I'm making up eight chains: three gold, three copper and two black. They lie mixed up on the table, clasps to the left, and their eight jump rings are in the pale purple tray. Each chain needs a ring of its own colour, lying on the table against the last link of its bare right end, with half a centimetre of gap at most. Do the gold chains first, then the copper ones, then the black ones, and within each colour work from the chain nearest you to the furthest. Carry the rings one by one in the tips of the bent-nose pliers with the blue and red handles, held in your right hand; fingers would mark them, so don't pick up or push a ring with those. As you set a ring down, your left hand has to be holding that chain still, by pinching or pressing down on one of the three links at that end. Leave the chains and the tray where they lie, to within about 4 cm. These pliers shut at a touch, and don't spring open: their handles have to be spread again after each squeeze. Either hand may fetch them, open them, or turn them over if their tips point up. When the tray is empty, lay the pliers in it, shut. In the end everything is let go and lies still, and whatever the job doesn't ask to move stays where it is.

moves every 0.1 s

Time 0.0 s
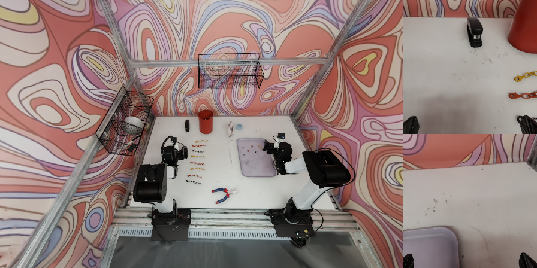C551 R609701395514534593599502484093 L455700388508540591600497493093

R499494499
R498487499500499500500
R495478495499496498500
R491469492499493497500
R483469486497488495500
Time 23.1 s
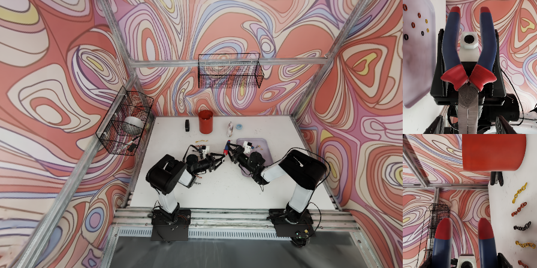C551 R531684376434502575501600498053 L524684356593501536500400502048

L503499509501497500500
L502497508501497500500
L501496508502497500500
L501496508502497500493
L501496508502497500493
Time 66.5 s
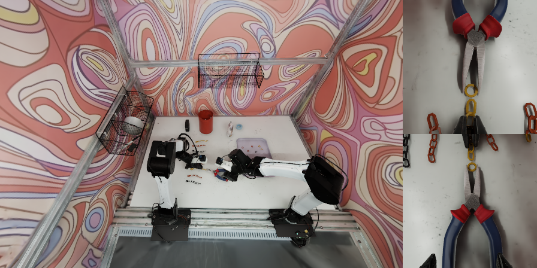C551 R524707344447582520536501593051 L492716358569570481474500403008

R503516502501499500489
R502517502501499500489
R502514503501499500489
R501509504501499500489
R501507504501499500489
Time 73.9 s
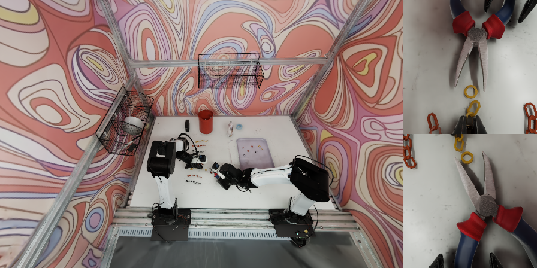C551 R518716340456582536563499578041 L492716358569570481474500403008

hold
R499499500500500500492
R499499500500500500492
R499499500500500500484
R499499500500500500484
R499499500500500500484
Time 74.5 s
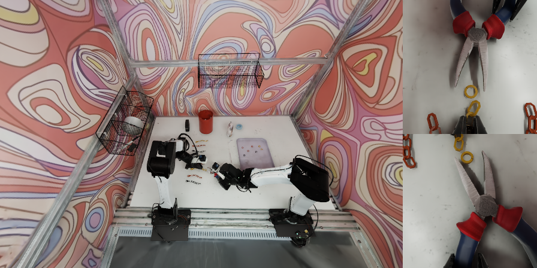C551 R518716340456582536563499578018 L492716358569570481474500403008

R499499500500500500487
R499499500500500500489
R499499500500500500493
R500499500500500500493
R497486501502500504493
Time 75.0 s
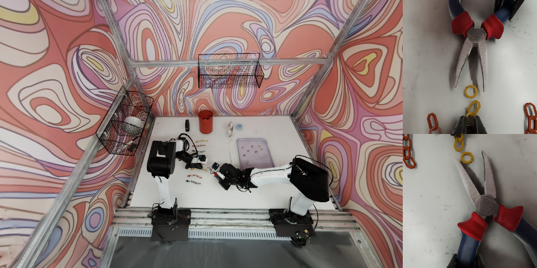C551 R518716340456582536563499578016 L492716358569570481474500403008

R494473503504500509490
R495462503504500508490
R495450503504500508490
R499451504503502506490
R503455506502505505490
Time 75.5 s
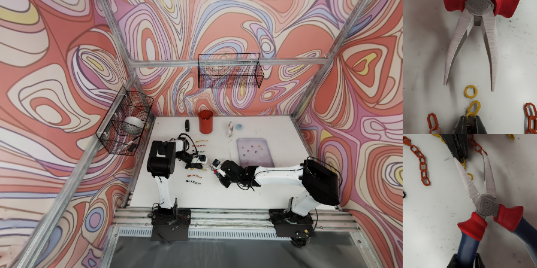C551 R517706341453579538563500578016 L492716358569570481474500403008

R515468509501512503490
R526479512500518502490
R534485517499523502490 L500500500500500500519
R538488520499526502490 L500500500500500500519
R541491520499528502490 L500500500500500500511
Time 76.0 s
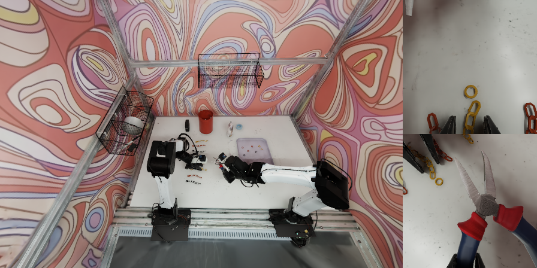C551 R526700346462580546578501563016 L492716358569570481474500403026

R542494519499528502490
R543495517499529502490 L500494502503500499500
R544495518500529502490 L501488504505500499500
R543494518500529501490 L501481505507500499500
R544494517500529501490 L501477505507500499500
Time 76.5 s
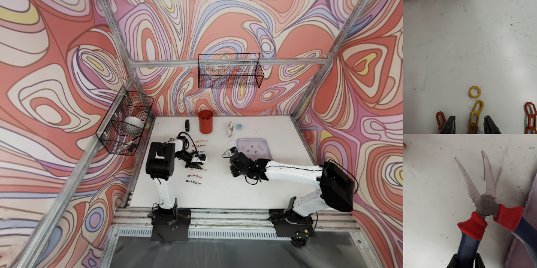C551 R540701353479582553594501535016 L492713360569571485474505403027

R544494517500529501490 L501480503504500499500
R543492517501529501490 L500485501
R542490518502529502490 L501491501
R541488519502529502490 L501494500
R540487520502529501490 L501495501
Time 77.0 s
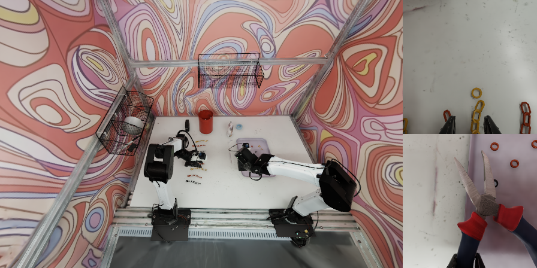C551 R556701359499584554600500501016 L492709360569571486474506404027

R540487519502529501490 L500495502
R541492518501529500490 L500496502
R543498516500529498490 L501496502
R543506514499528497490 L501496502
R541510513500527497490 L501497502
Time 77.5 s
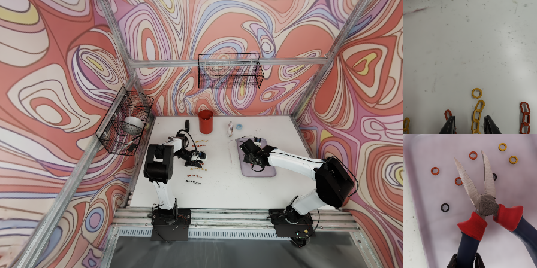C551 R570701366516585550595500468016 L492708360569571487474507404027

R530507509501520498490
R525509507502516498490
R520509507502514498490
R519510507502513498490
R517511507503511498490
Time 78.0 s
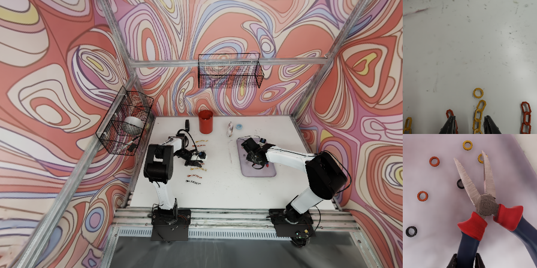C551 R577707369526586543588498452016 L492708360569571487474507404027

R513508506504508499490
R511507504504506498490
R511509501503506498490
R512510500502506497490
R512510499502505497490
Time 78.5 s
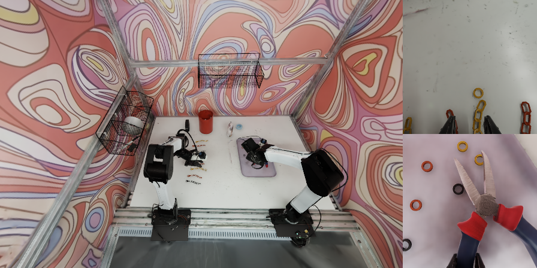C551 R578710370526586544586500448016 L492708360569571487474507404027

R511510499502504497490
R510508499502504497490
R510505499502504497490
R510502499502504497490
R510501498502503497490
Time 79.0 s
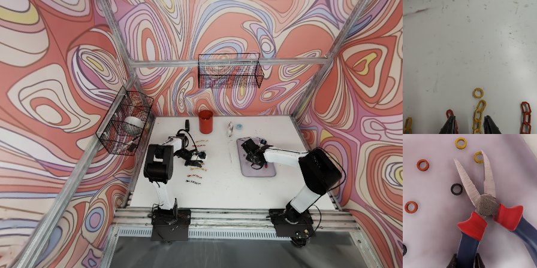C551 R578712371527586544585501447016 L492708360569571487474507404027

R510501498501503496490
R510501497501503496490
R509500498501503497490
R507501497500502498490
R504500498
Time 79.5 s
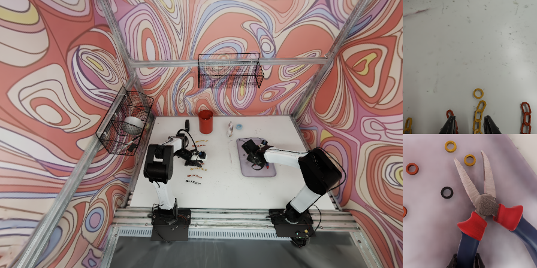C551 R581713370530585544584499445016 L493708360570570487474507404027

hold
hold
hold
R499501499499500500504 L499495504
R499503498 L499490508499498500500
R499505498 L498489522498495500500
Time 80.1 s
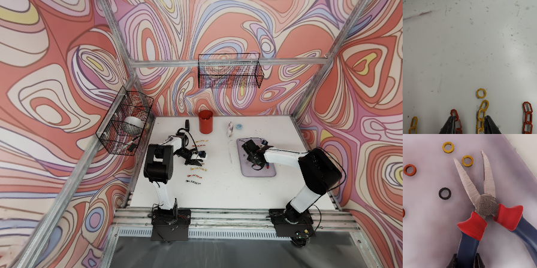C551 R581713370531585544583499445016 L493706362570571488475508404027

R499507498499499501500 L497492532496492500500
R499508498 L495503539493489500500
R498507499 L494514540490488501500
R497505501 L495516527490490501500
R496504502 L496519521492491501500
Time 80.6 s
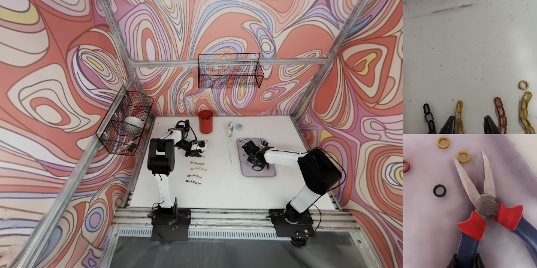C551 R581714369531585543583498445016 L492705376571570493484506401027

R497503501 L496521518493492501500
R497504501 L497522516495494500500
R497504501 L497522514497495500500
R497504500 L497516508498497500500
R498503500 L498511506
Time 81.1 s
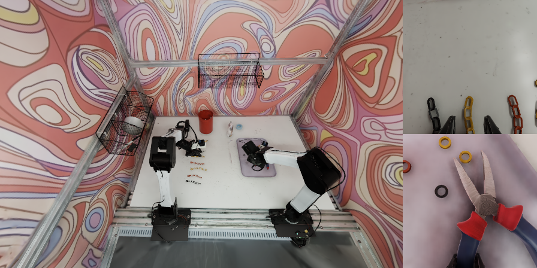C551 R581715370531585544583499445016 L491710380571570493489501401027

R498502499 L498509504
R498501500 L498509504
R498501499499500501520 L498509504
R499501499499500500520 L498509504
R499501499499500500513 L498508503
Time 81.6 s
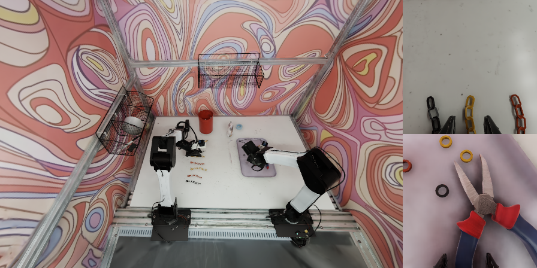C551 R581715370530585544583499445034 L491711380571570493490500401027

L498504503
L499501502
hold
R498486502502500502507
R497472504504500503507
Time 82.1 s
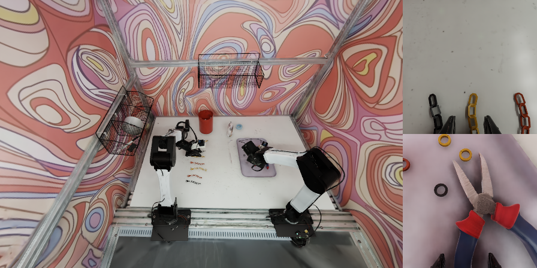C551 R581715370530585543583498445039 L491712381571570494491500400027

R497463504504500503521
R496458504504500503518
R503470499503495501540
R510485495501490499534
R515495491500486497518
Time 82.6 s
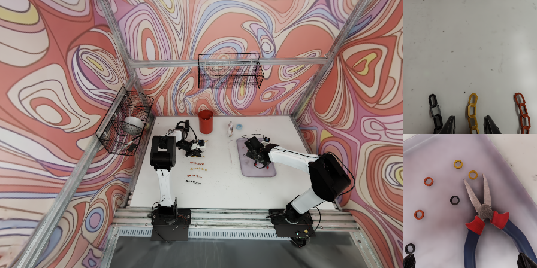C551 R582705370527584548586502448090 L491712381571570494491500400027

R515498494500485497500
R511496498502483498500
R508494501503483499500
R507494501504483499500
R506494502504483500500
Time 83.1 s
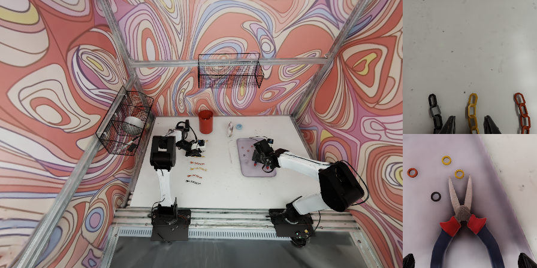C551 R588706368522583550593497463091 L491712381571570493491500400027

R500496503504488501500
R495496505503494501500
R493502506503497502500
R494507505503498502500
R495513504503498502500
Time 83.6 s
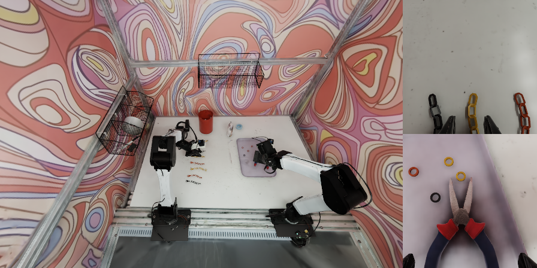C551 R589707368520583552595497468091 L491712381571570493491500400027

R496516502502498501500
R495515502502498501500
R495511504503498502500
R495508504503498502500
R495504504503498502500
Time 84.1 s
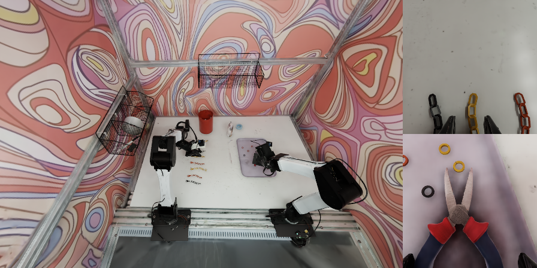C551 R589713368520583552595497469091 L491712381571570493491500400027

R495505503503499502500
R495506502502499502500
R496509500
R496506500
R496503501
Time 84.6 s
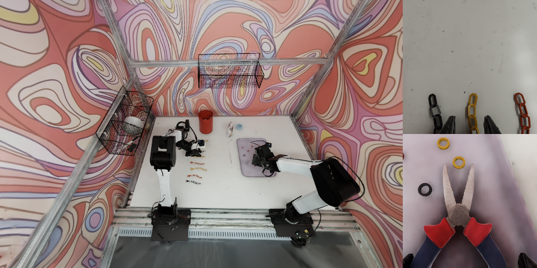C551 R589715368520583552595497469091 L491712381571570493491500400027

R495501502502499502500
R496500501
R496501501
R496500500
R496500500
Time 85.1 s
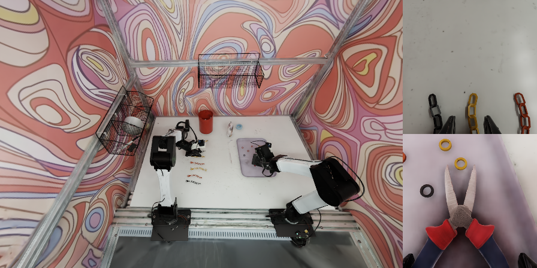C551 R589716368519583553595498469091 L491712381571570493491500400027

R497500500
R498499501
hold
hold
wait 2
R500496500500500500494 L503502499500498500500
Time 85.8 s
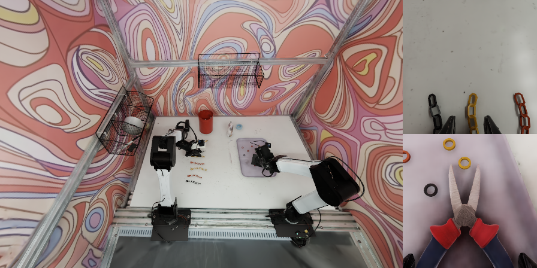C551 R588716368518582554595499470090 L491712381571570493491500400027

R500492500500500500494 L506505498500496500500
R500492500500500500489 L506507498500496500500
R499492500501500500489 L505506501501497500500
R499493501501500500491 L506500505503499500500
R499494502 L505499505503500500500
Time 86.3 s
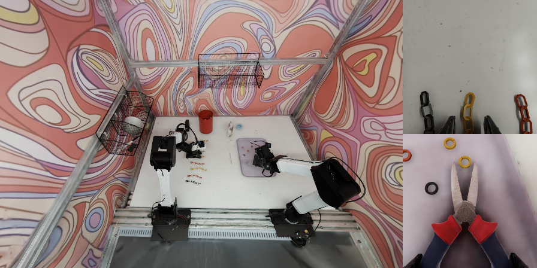C551 R588715368518583554595499470075 L491715380571570495495497400027

R500494502 L505499502
R500494502 L504498502
R500494502 L504498502
R500495503 L504499501
R500496502 L504498501
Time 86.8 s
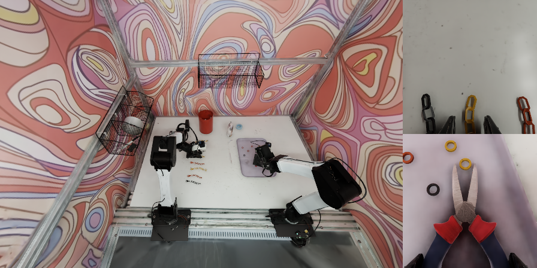C551 R588714368518582554595499470074 L492715381571570495495498400027

R500498502 L502498501
R500499501500500500494
R500499501500500500494
R500499501500500500489 L500500500
R501500501500500500489 L500501500
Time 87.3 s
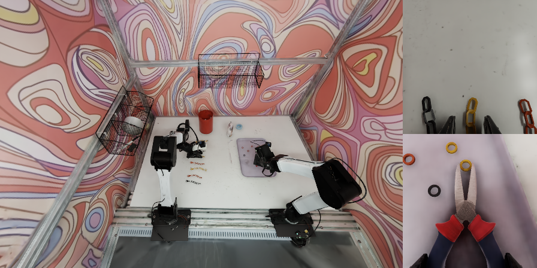C551 R588714368518583554595499470066 L492716381571570495495499400027

R501500501500500500489 L500502500
R500500501500500500494 L500502500
R500496501500500500494 L500502500
R501492501500500500494 L500502500
R500488501501500500504 L500502500
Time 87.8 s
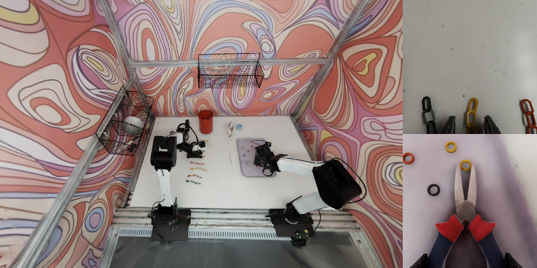C551 R588713368518583553595498470066 L492716381571570496495499400027

R500486501 L500502500
R500486502 L500502500
R500486502 L500502499
R500487502 L500502499
R500487503 L500502499
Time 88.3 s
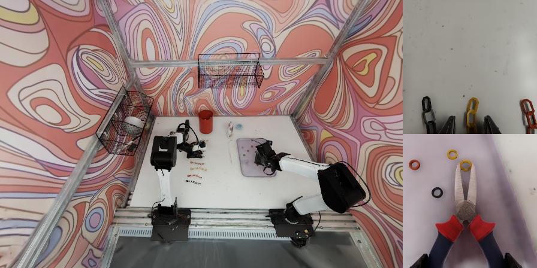C551 R588709368518583553595498470066 L492716381571570496495499400027

R500489503 L500502499
R499492503 L499502500
R500495502 L499502500
R500496502 L499502500
R499495503
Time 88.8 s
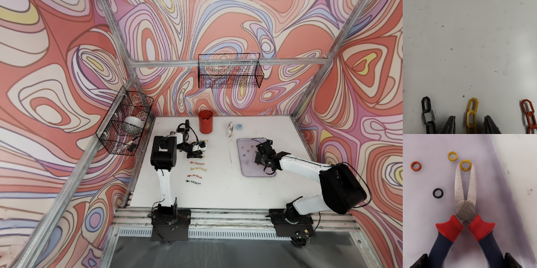C551 R588708368518583553595498470066 L492716381571570496495499400027

R499495503
R499496503
R499496503
R499497503
R500498502
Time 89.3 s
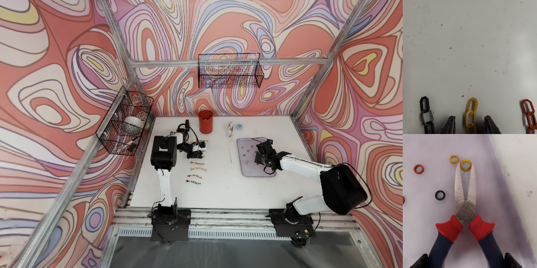C551 R588707368518583554595499470066 L492717381571570495495499400027

hold
hold
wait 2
R499494501 L500500500501499500494
R498489501500498500500 L500500500501499500494
R492482501500495500500 L500500500501500500495
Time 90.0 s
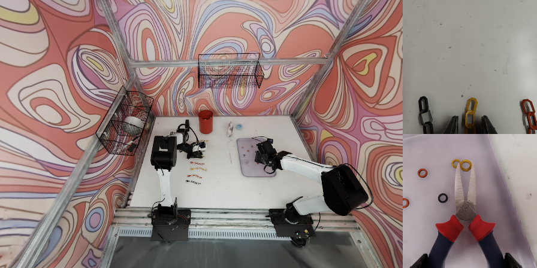C551 R588705369517582555596500470066 L492717380571570496495499400022

R486480499499491499500 L500498501
R477485497498484499500 L500498501
R471492495497479499500 L500498501
R467500494496476499500 L500498501
R463503495496474499500 L500498501
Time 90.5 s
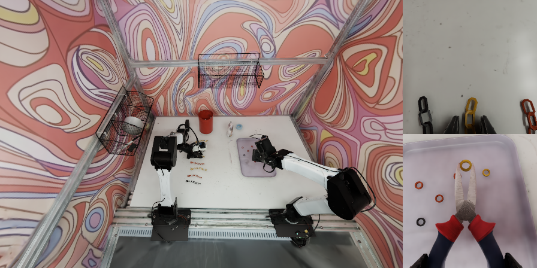C551 R579699369507581558599499489066 L492717381571570496495499400021

R460502497497473500500 L500498501
R457501500499472501500 L500498501
R456502501499472501500 L500498501500500500494
R455504501499471501500 L500498501500500500494
R455504501499471501500 L500498501500500500491
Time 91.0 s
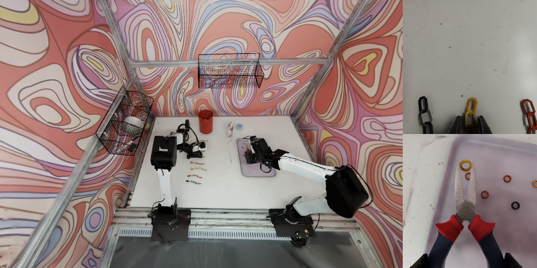C551 R566699369490582557598498520066 L492717381571570496495499400013

R454503501499471502500 L500498501500500500493
R454503501499471502500 L500498501
R453503501499470502500
R453503500499470502500
R453503498499470502500 L500498501
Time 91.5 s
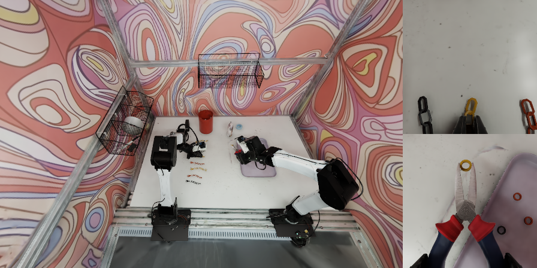C551 R552699370473582550586498550066 L492717380571570495495499400009

R453503497499470502500
R453503496499470503500
R453504496499469503500
R454505495499469503500
R454511494499469503500
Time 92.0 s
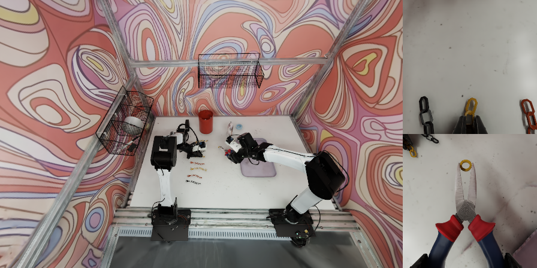C551 R537699371459582540566497575066 L492717381571570495495499400009

R455516493498470503500
R466515491497477503500
R471517491497480503500
R475517492498483503500
R475518494498484504500
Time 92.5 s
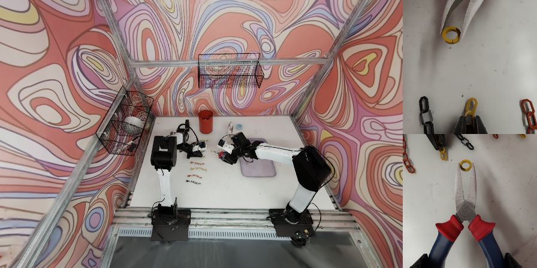C551 R528704371452582530548497588066 L492717381571570495495499400009

R479519493497487504500
R482517493497489504500
R484514493498491504500
R485513493498492504500
R486512493497492504500
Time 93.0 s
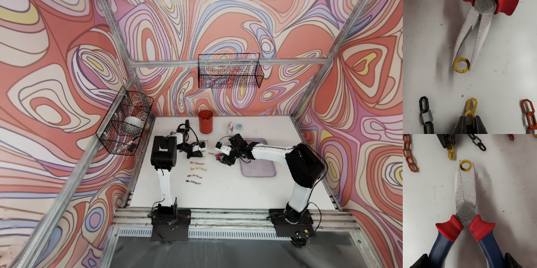C551 R525708371449582527542496591066 L492717381571570495495499400009

R488515492496493503500
R490517491496494503500
R490515492496495503500
R491512491496495503500
R492512490495495503500
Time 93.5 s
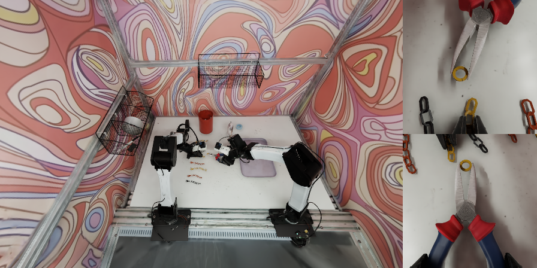C551 R524710372449581527541495591066 L492717381571570495495499400009

R493512489495495503500
R493512489495495502500
R493512489495495502500
R495512489495495501500
R497507492496497501500
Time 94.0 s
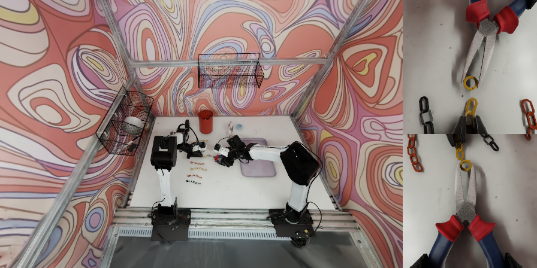C551 R523712370447581523538499593066 L492717381571570495495499400009

R499503495
R500501497
R501501498
R501501499
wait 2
R499503500
R497505501
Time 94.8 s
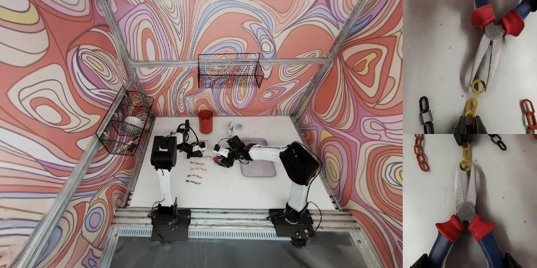C551 R522713369446581521536500593066 L492717381571570495495499400009

R497505501
R498505502
R499502503
R499500504
R500500504
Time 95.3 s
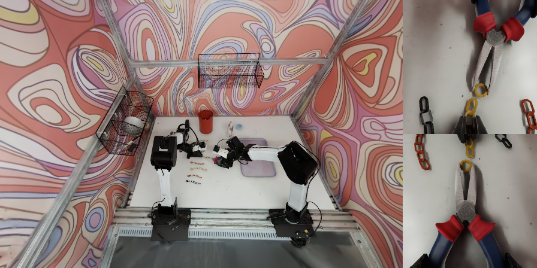C551 R522714369446582520536501593066 L492717381571570495495499400009

R500501503
R500500503
R500500503
R500500502
R500500502
